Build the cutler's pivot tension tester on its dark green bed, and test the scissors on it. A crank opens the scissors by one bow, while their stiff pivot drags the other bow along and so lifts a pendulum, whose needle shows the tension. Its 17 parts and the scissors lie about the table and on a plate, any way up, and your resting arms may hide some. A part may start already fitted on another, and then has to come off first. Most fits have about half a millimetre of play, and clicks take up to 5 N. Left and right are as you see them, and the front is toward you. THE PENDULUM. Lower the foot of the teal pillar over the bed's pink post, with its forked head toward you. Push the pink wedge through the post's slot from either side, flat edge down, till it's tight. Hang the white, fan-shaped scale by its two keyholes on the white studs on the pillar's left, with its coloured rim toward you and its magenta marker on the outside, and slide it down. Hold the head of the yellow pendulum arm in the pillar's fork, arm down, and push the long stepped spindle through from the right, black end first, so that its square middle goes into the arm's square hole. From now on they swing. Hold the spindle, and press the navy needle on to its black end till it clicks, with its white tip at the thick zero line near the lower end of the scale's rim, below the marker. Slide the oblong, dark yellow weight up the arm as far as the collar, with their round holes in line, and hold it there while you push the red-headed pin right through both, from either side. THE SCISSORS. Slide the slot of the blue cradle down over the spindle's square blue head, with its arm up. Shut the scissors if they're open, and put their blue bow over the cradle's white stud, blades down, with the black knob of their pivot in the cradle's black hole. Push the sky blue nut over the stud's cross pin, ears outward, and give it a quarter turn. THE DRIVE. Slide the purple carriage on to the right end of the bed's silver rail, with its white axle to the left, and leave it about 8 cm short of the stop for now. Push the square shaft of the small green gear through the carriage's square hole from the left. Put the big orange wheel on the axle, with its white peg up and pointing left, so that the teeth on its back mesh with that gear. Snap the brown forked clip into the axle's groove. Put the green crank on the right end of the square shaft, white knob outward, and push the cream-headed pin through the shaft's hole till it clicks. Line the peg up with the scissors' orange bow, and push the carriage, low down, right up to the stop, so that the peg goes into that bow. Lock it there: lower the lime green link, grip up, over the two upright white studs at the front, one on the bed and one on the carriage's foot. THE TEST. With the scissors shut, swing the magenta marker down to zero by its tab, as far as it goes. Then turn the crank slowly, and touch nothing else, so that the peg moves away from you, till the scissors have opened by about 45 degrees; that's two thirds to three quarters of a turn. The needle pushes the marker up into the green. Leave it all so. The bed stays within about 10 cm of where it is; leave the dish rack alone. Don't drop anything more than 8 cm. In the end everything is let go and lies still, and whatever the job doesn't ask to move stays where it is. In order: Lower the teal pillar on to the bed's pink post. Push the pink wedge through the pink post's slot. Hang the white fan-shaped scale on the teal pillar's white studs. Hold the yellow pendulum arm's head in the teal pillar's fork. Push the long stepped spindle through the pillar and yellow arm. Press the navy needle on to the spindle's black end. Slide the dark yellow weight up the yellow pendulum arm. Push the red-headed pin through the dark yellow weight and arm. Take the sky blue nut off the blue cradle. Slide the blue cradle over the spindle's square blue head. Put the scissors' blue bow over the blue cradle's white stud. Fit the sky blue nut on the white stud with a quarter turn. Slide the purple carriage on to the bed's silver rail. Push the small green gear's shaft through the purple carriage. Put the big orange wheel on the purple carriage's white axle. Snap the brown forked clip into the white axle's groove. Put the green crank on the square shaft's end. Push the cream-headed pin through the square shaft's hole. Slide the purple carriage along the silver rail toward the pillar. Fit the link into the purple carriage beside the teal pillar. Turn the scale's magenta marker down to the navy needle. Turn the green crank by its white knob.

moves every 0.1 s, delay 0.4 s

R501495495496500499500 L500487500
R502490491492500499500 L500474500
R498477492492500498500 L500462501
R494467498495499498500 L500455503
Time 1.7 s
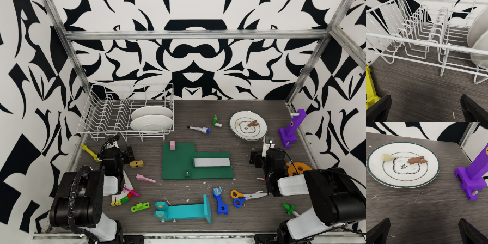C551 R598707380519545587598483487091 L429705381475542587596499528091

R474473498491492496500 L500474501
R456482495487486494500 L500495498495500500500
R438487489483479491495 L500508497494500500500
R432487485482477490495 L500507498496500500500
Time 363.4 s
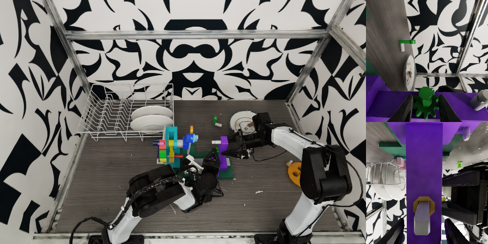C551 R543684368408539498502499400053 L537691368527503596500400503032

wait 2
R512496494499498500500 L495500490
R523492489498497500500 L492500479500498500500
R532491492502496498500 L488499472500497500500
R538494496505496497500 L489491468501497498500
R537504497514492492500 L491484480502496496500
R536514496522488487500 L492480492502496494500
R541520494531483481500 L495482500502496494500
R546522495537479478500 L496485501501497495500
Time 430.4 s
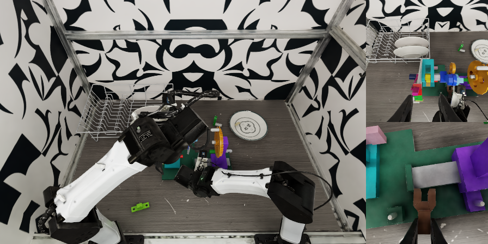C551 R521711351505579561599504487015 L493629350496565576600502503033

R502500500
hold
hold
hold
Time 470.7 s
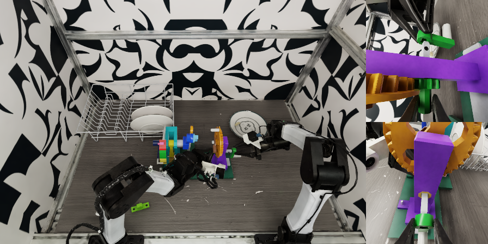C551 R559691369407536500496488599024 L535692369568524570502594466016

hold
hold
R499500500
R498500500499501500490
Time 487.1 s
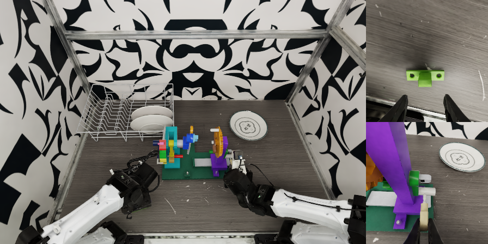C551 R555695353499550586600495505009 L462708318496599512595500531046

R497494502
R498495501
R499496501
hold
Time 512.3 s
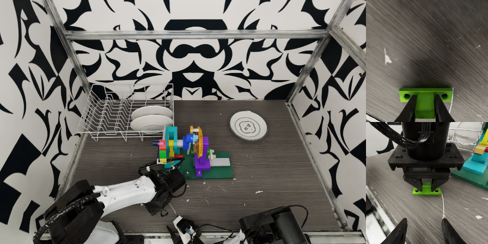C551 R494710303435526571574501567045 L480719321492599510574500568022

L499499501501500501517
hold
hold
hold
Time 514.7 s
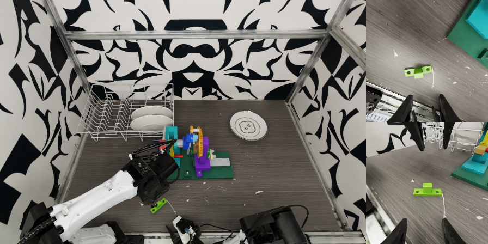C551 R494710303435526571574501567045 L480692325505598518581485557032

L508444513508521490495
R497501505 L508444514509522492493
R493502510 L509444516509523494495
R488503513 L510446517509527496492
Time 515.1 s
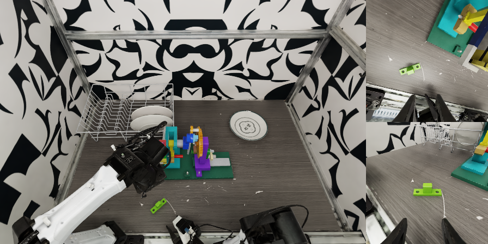C551 R494710303435526571574501567045 L480676330517596524586474544024

R486506516 L510446519510529498494
R486509515 L511450528511534500486
R487514514500497497500 L512454535512538501489
R487514513500497497500 L511477539508533502500
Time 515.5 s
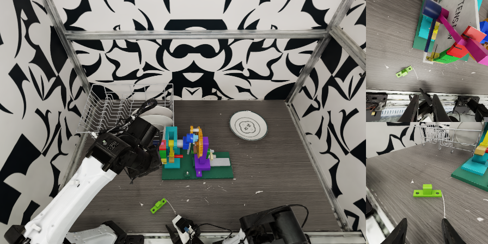C551 R493709305435525572575502566045 L481656337528591530591465523014

R486514513500497497500 L510499538504526502500
R485514513501497497500 L509507522501518500500
R485514513501497497500 L509501511502512498500
R490513509501497497500 L509492504504508495500
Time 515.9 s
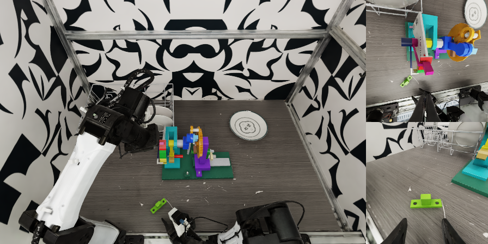C551 R489709311436525572575503566045 L482641349533589532594467495000

R494512504501497497500 L508488503505506494500
R498511500501498498500 L508489503505504494500
R498511500501498498500 L508489504505503494500
R499511500 L507490504504502495500
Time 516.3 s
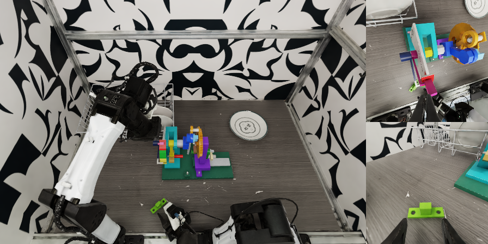C551 R485710315435525572575503566045 L482646354532592524595471485000

R499511500 L505491504504502496500
R499509500 L503494503503501497500
R499504501 L501498502
hold
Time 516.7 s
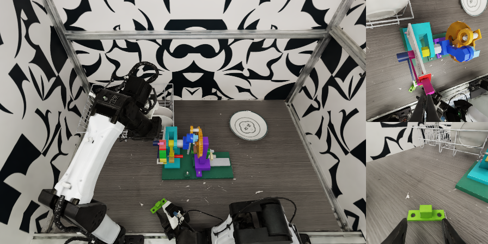C551 R484710315435525571574503567045 L483645354535590524593469481000

hold
hold
L499502499
L499502500
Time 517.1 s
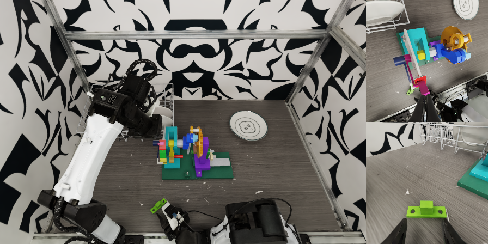C551 R484713315434526571573501568045 L484643355538589526592467479000

L499503500
L499502500
L500502500
L500502500
L500502499
L500502499
L500502500
L500502500
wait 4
R498503502502501502500
R496504505504501504500
R496505505503501503500
R499502504502500501500
R495496506
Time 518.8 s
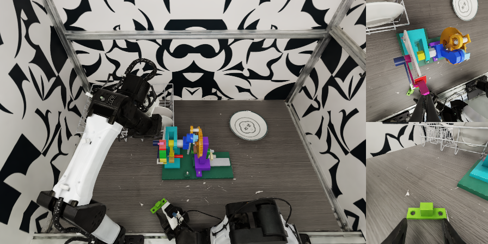C551 R484713315434526571573501568045 L484643355538588527592467479000

R492496507
R489498509
R489502510
R490503510
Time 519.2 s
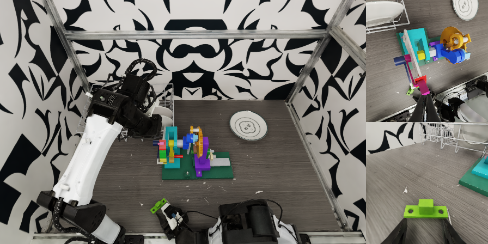C551 R483716316434525571574500568045 L484643355538589527592467479000

R491503510501500501500
R493501506
R496501502
hold
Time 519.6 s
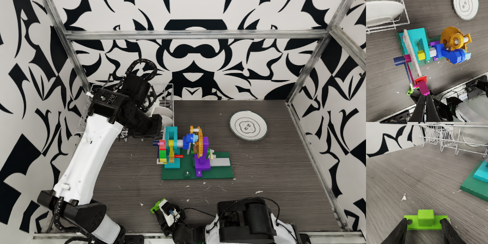C551 R480716320435524572574501567045 L484643355538589526592467479000

hold
hold
R499499500500499500464
R499499500500499500464
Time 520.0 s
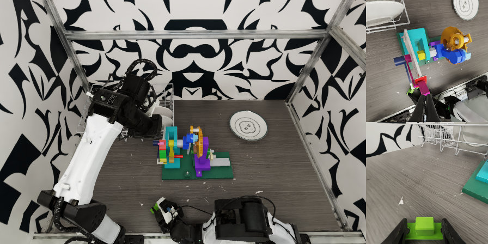C551 R478716322435523572575501567045 L484643355538589526592467479000

R500500500500499500480
R500500500500499500489
R500500500500500500489
R501500500500500500489
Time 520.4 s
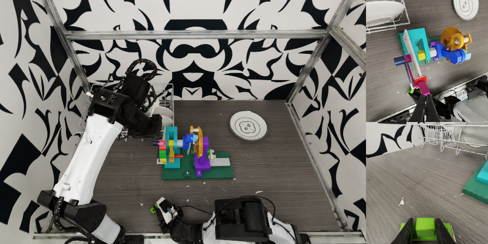C551 R478716321435523572574501567025 L484643355538589526592467479000

hold
hold
hold
hold
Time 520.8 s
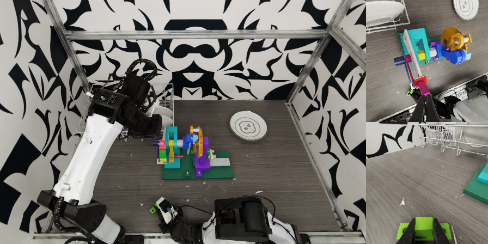C551 R478716321434523572574501568021 L484643355538589526592467479000

R504490502500501499490
R506480503500502497490
R521475513499511498490
R534471522500520500490
R551475533500530500490
R564484539500536498490
R574487543500539497490
R578484544501541497490
R570482540501537499490
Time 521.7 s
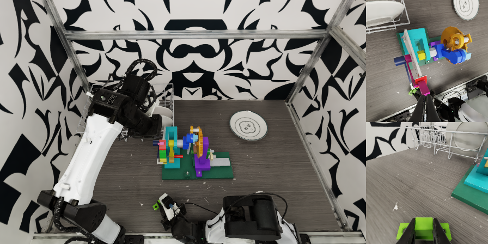C551 R483710325441524577579500561021 L484643355538589526592467479000

R560481534502532500490
R541484529502523501490
R524484527502516502490
R514488526502510502490
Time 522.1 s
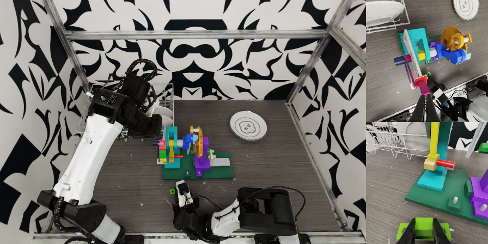C551 R502707338472526592595499530021 L484643355538589526592467479000

R509492526502507501490
R504494517502504501490
R500495509
R496497502
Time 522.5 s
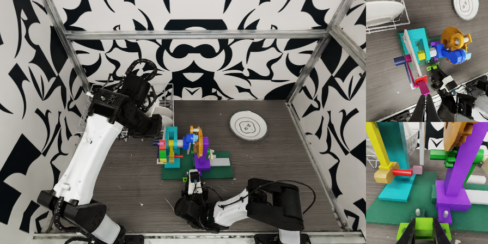C551 R514705348493526596600499508021 L484643355538589526592467479000

R496497500
R497498500
R498498500
R498498500
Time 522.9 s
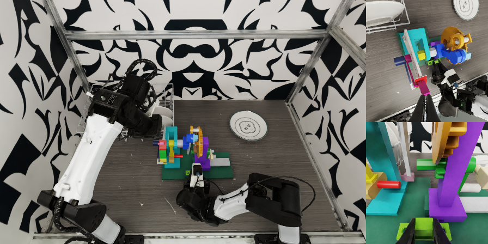C551 R516704353497525597600501503022 L484643355538589526592467479000

hold
hold
hold
R502501499
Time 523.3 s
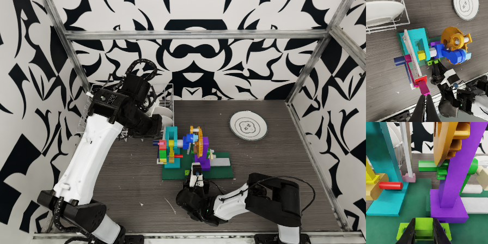C551 R515704353496524597600501503022 L484643355538589526592467479000

R502501499
hold
hold
hold
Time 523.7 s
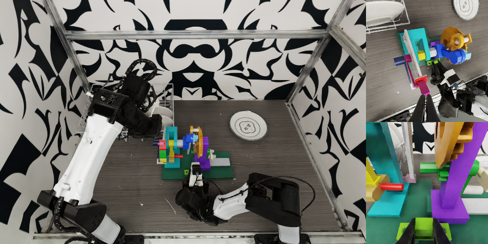C551 R515703353496524597600501503022 L484643355538589526592467479000

R501501503
R501502506
R501502505
R500503505
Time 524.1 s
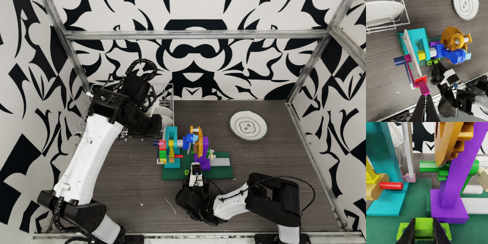C551 R515704353497525597600500503022 L484643355538589526592467479000

R499503504
R499502503
R499501503
R499498503
R500498503
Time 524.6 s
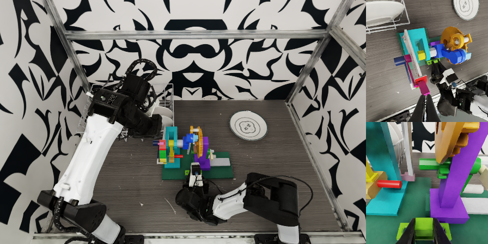C551 R516705354497525597600499503022 L484643355538589526592467479000

R500499502
R500499502
hold
hold
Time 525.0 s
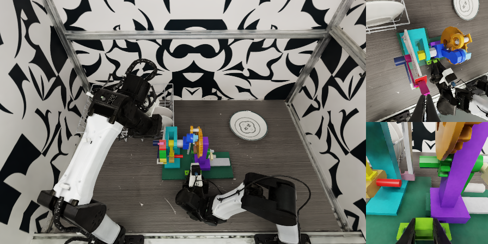C551 R515706354497525597600499503022 L484643355538589526592467479000

hold
hold
R500502500
R500502500
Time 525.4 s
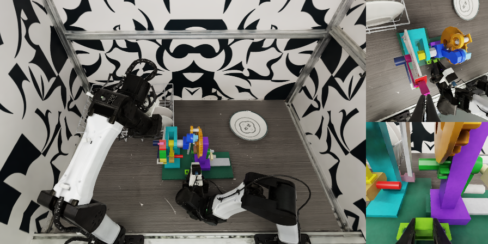C551 R515705355497524597600500503022 L484643355538589526592467479000

R501502500
R501502499
hold
hold
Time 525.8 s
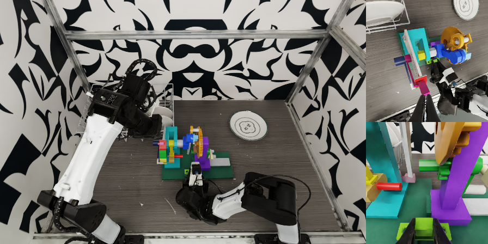C551 R515705355497524597600501503022 L484643355538589526592467479000

hold
hold
R501502500501501499490
R502503501
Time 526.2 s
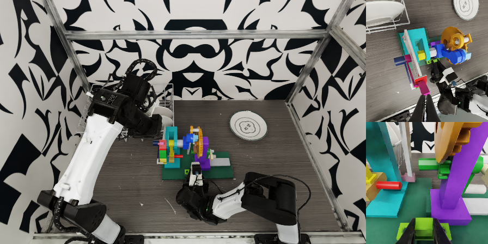C551 R515705355497524597600501503022 L484643355538589526592467479000

R502505501
R502505501
R501506501
R501507500
R500507500
R500506500
R501506499500500499490
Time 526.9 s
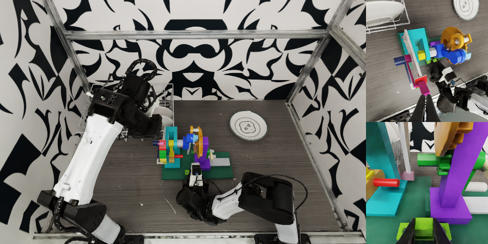C551 R516708355497524597600500503022 L484643355538589526592467479000

R501507499499499498490
R501509498498499497490
R502512498497498496490
R502514497497498495490
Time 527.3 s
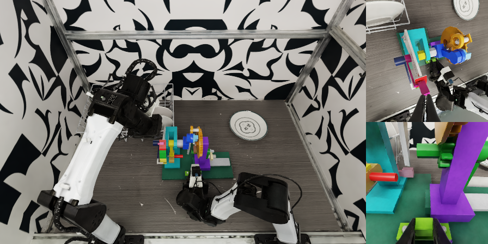C551 R516710355497524597600500503022 L484643355538589526592467479000

R502516497496498494490
R503519496495497493490
R500500500500500500490
hold
hold
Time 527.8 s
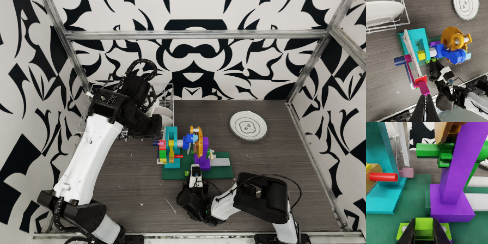C551 R516710355497524597600500503022 L484643355538589526592467479000

hold
R500501500500500500514
R500501500500500500508
R500501500500500500505
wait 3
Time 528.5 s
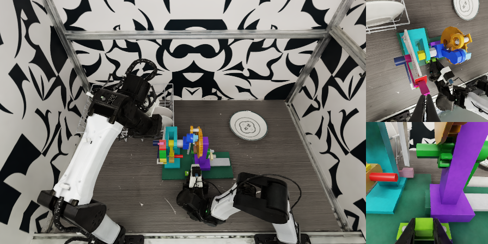C551 R516710355497524597600500503031 L484643355538589526592467479000

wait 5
R504499488500501499500 L502505504501499500500
R509497476500502498500 L505509509502499500500
R506490470500501498500 L506514510
R501478469502498500500 L506513509503498500500
R497469478503491500500 L506512502503499499500
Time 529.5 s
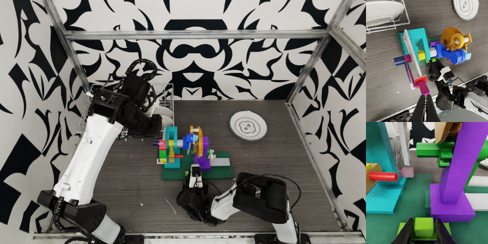C551 R516710355497524597600500503030 L484643355538589526592467479000

R497464486505485500500 L504508495504499499500
R503459488508472494500 L502504490504499498500
R505453487511460491500 L502501487505499498500
R511456481512448486500 L502502488504499498500
